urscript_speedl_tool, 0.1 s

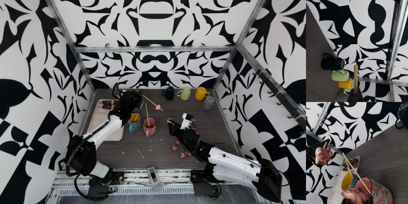R 110 677 387, -49 16 86, 65 73 23, 17. L -76 629 571, 31 25 91, 18 -96 21, 3. Camera 909, 1 78 62, 100 -1 0

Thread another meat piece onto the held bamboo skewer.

speedl(in_tool([-0.003, -0.045, 0.036, 0.24, 0.49, 0.33]), a=5) # right
rq_move(216) # right
speedl(in_tool([0.000, 0.000, 0.000, 0.00, 0.00, 0.00]), a=5) # left
rq_move(255) # left
